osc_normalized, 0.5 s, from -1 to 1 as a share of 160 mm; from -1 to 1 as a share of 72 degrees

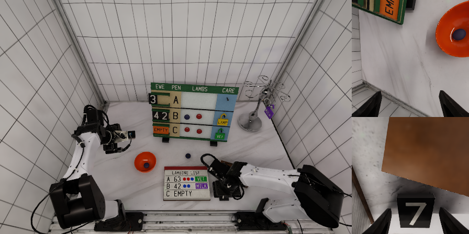R 114 -166 14, -1 0 -100, 1 -100 0, 69. L 317 327 175, 45 -21 -87, -89 -13 -43, 81. Camera -142 57 885, 65 0 -76, 0 -100 -1

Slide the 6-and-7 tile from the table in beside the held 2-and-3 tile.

[0.005, -0.004, 0.063, 0.000, 0.000, 0.003, 0.25, 0.000, 0.000, 0.000, 0.000, 0.000, 0.000, -0.75]
